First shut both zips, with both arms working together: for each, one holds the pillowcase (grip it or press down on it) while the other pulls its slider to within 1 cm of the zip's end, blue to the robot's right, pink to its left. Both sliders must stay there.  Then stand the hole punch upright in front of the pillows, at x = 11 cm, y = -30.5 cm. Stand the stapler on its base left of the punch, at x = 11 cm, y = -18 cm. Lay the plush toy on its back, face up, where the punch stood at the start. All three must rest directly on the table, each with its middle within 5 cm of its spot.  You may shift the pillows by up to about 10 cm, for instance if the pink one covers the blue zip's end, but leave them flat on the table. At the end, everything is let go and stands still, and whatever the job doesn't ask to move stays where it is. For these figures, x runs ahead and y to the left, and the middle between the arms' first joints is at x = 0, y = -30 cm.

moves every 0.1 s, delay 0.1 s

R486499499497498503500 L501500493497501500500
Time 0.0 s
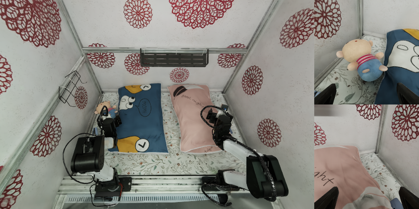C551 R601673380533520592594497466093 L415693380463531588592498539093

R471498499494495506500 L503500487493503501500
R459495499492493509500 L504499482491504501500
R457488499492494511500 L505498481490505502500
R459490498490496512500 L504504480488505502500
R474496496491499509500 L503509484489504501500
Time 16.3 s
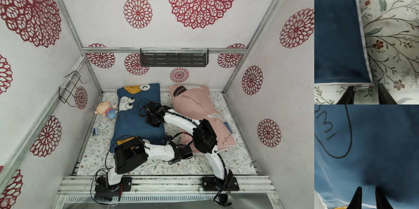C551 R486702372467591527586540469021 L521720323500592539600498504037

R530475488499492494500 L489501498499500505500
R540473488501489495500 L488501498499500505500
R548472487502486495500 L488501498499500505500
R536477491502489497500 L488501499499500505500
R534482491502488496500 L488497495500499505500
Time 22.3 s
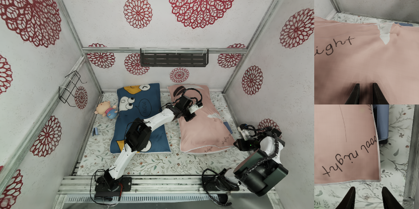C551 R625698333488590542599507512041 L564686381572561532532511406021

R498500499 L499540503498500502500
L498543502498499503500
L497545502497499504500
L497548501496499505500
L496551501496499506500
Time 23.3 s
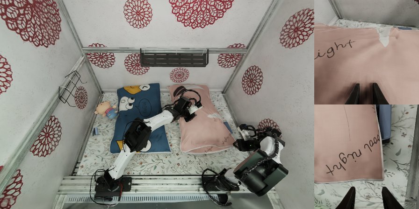C551 R625698333487590541599508513041 L565686382576556533532513406021

L494552499494499508500
L494552499494499508500
L494552499494499508500
L494552499494499508500
L494552499493499508500
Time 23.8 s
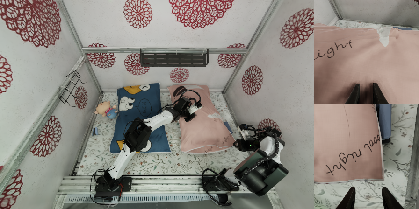C551 R625698333487590541599508513041 L565686382576555533532513406021

R501510497 L494551499493499508500
R501519494500501500500 L494552499493499509500
R500522493 L494552499493499509500
R501521494 L494552499493499509500
R504517498 L494552499493499509500
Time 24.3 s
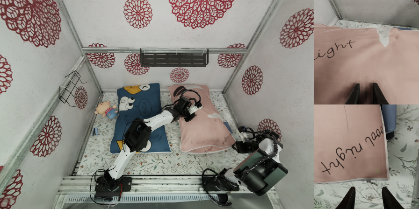C551 R623704330485591539599511511041 L565686382576555533531513406021

R504515499502500497500 L494552499493499509500
R504514499 L494552499493499509500
R503509500 L494552500493499509500
R504508502 L494552499493499509500
R503508504 L494552499493499509500
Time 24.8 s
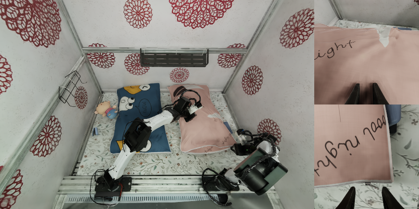C551 R624708330487590541599510510041 L565686382576555533531513406021

R501510504 L494552499493499509500
R500511504 L494552500493499509500
R501508503 L494552499493499509500
R500506503 L494552499493499509500
R500503502 L494552499493499509500
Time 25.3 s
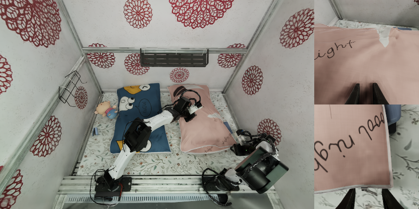C551 R625710331488590541599509510041 L565686382576555533531513406021

R499503502 L494552499493499509500
R499503501 L494552499493499509500
R499503501 L494552499493499509500
R499503500 L494552500493499509500
R499502500 L494552499493499509500
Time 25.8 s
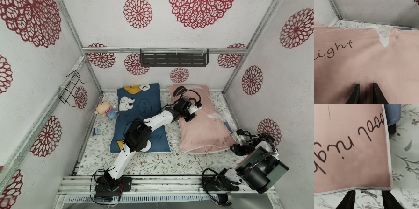C551 R625711331488590541599508511041 L565686382576555533531513406021

L494552499493499509500
L494552499493499509500
L494552500493499509500
R500500499499500500495 L494552500493499509500
R500500499499500500495 L494552499493499509500
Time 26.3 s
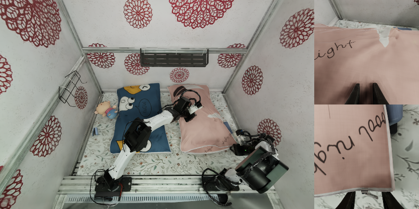C551 R624711331488590541599508511040 L565686382576555533531513406021

R500500500500500500494 L494552499493499509500
R501500500500500500494 L494552499493499509500
R501500500500500500494 L494552499493499509500
R501500500500500500494 L494552499493499509500
R501499500500500500494 L494552499493499509500
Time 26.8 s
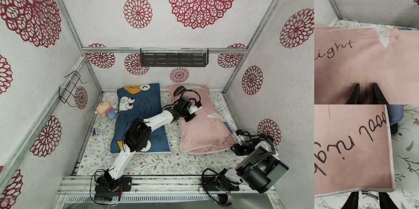C551 R624711331488590541599509511028 L565686382576555533531513406021

R501499500500500499494 L494552500493499509500
R501499500500500499494 L494552500493499509500
R501499500500500499494 L494552499493499509500
R501499500500500500494 L494552499493499509500
R500499500500500500495 L494552499493499509500
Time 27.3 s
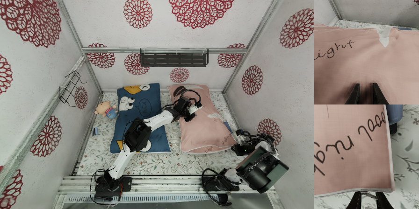C551 R624711331488590541599508511021 L565686382576555533531513406021

R500499500500500500495 L494552499493499509500
R488498499500500500507 L494552499493499509500
R475497497 L494552499493499509500
R461497495 L494552500493499509500
R454496494 L494552500493499509500
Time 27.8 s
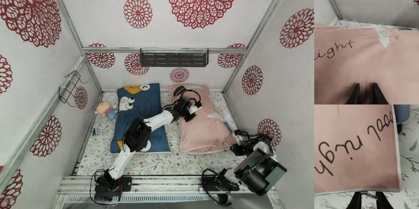C551 R621711331489591541599507511021 L565686382576555533531513406021

R462497495 L494552499493499509500
R462496496 L494552499493499509500
R460496496 L494552499493499509500
R464496496 L493552499493498509500
R462497495501502503500 L493553499493498509500
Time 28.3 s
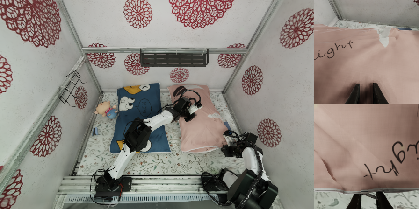C551 R603710328490591540599506512021 L565685382577555533531513406021

R461497495500502503500 L493553500493498509500
R464497495500502502500 L493553500493498509500
R463497495500502502500 L493553500493498509500
R461497495500503502500 L493553500493498509500
R467497495500503502500 L493553500493498509500
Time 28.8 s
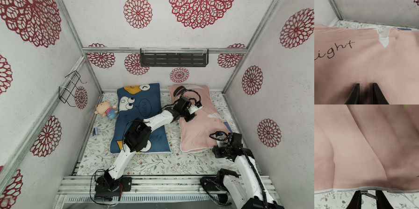C551 R590709327489591540599506512021 L565685382577555533531513406021

R466497495501503502500 L493553500493498509500
R465496496501504502500 L493553500493498509500
R469496496501504501500 L493553500493498509500
R468496496501505501500 L493553500493498509500
R465495497500505501500 L493553500493498509500
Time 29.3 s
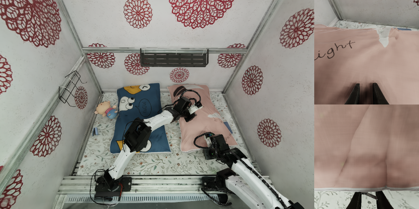C551 R575708325488591541599506514022 L565685382577555533531513406021

R469495498500505501500 L493552499493498509500
R468494498500505501500 L493552499493499509500
R465494497501505501500 L493552499493498509500
R469494498501505501500 L493551499493499509500
R467494498501505501500 L493551499493499509500
